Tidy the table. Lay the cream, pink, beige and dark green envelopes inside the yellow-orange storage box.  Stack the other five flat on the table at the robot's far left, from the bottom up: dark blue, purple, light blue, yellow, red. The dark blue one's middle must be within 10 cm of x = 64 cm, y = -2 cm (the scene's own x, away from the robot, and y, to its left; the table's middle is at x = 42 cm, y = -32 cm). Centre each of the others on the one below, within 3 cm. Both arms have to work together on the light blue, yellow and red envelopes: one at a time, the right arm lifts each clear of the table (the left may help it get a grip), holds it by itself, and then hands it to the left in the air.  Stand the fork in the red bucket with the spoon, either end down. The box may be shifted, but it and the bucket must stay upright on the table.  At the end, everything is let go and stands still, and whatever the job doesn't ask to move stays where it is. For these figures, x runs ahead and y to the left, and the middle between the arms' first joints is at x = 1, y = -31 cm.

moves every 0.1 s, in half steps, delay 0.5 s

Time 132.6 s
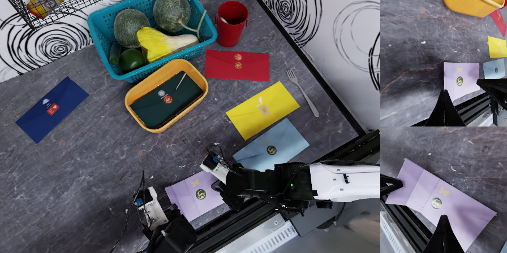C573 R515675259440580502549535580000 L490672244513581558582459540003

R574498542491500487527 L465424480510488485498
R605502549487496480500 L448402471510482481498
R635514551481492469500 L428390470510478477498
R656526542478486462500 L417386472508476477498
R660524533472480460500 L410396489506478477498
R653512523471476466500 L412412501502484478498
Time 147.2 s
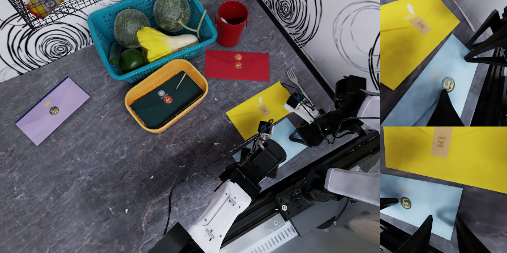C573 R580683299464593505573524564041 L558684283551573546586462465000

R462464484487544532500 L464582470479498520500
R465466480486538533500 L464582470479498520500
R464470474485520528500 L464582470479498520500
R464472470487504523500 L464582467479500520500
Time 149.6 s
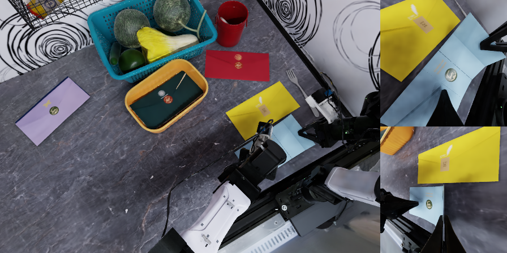C573 R580673298441579515575547547003 L556681281550575545586463466000

L505478504
L504496503
L503504501
L503504501
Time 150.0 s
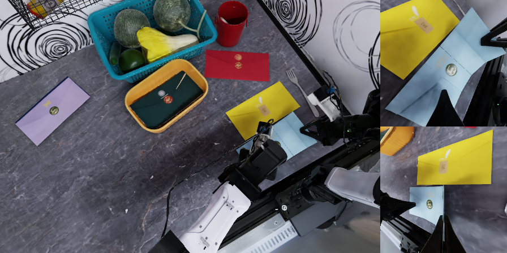C573 R581672299442580517576544548003 L556679281550574545586463466000

L503504501
L503504501
hold
hold
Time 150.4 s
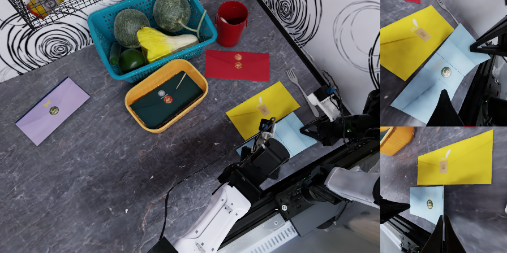C573 R581672299442580517576544548003 L556675281551572546585462465000

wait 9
R488484502 L479496500499496494540
R478466505 L458488497498492488540
R453430509 L414474491497486477540
R437402513498500505499 L379444494497480465532
R421384513491504514499 L361404503503474451524
R412378506483508523499 L365384510508472442509
R407384495470512536499 L369386504508474439500
R406386489463514545499 L370398494507476440500
R406390484458514554499 L367408489503478442500
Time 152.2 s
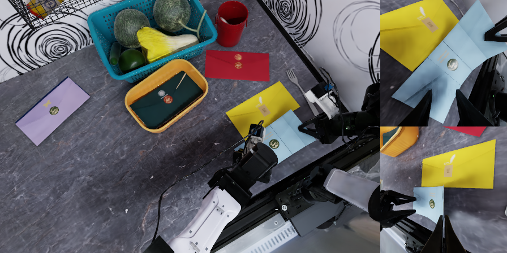C573 R577666300443581517575542551003 L548679278552573544585457470053

R405392483455512560499 L365410485503480442500
R404394485452510564499 L365410485503480442500
R401392489453508565499 L367412480504482444500
R398406495459508563499 L369416474504482444500
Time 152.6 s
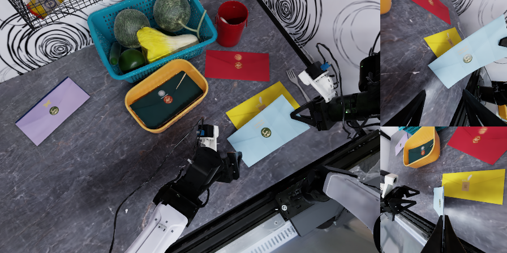C573 R564647302436576514570550550003 L524667279559559554576437485069

R397420502461508559499 L370418472502484444500
R398442513469508553499 L370422469502486444500
R401458523473508548499 L372424468501486445500
R398470538480508543499 L385430466501490450500
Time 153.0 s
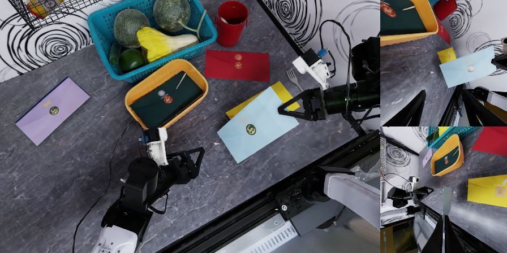C573 R549632300419558503555576535003 L499656278563543565558419497069

R392474548486510541499 L397436464500492453500
R379478550488510542499 L429450468501498463500
R368480550491510543499 L455462470501500472500
R375480550495512541499 L486476473502506483500
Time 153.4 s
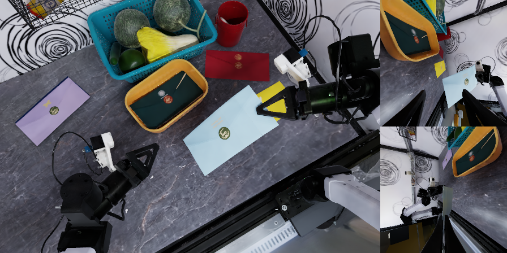C573 R534624296407536495534593516002 L474645278560525576534406504069

R385476547499514541499 L500488479502506490500
R415464540506516537499 L506494481502504495500
R445454533512516532499 L505500484
R475446529517514527499 L503502485
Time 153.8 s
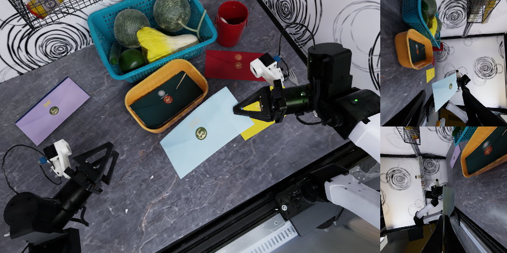C573 R522626297403523491523597501002 L455636276556512582512401507069

R491448525520512521499 L501502486
R494464519517510516499 L501500488
R495476516515508512499 L499496494
R497480515515508510499 L499496498
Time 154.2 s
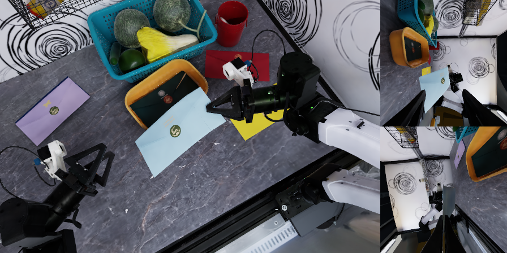C573 R508631300401515491515598491002 L454633275558508581506400506069

R497484511513506507499
R498488508510504506499
R497492504507502505499
R498494501506500503499
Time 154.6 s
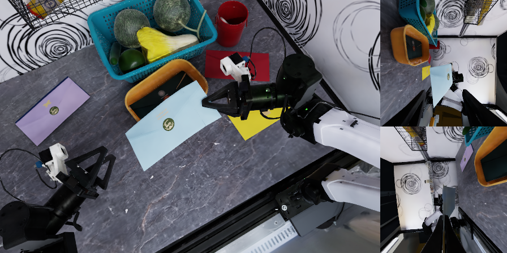C573 R506626302401508494508599493003 L454634273558508581505400506069

hold
hold
hold
hold
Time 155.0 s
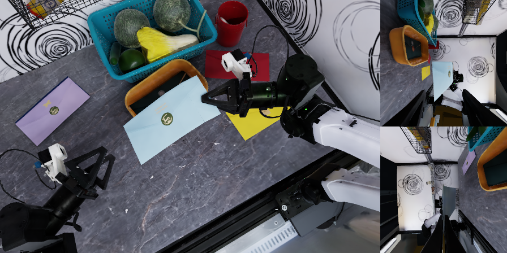C573 R506624304400505497505600497003 L454633273558508581505400505069

L509510509
L520520517500502500500
L537536532
L553550544496504497500
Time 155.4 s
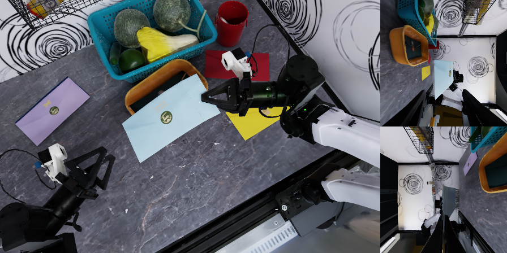C573 R506624304400504497504600499003 L454633273558508581505400505069

L557542544497502499481
L553522544500498500481
L542502541505494502489
L536494542505492502500
L519494535504492500485
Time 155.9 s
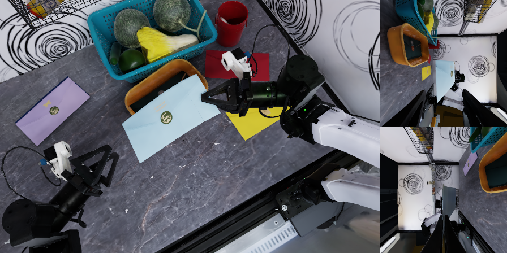C573 R506624304400504497504600499003 L457636275560508580506400505069

L508494528503492501485
L500496521502494499460
L500498518500496500463
L501498515500498500480
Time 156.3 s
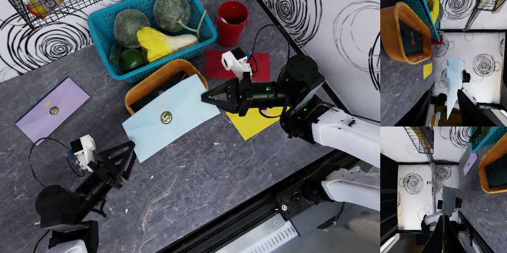C573 R506624304400504497504600499003 L467642279563509577506400507051

L503500514
L504500512
L503500510
L501500506
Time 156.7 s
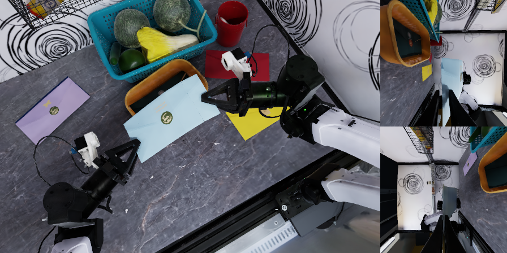C573 R506624304400504497504600499003 L469641281561509579506400506020

L497500504
L496502502
L496502502
L496502502
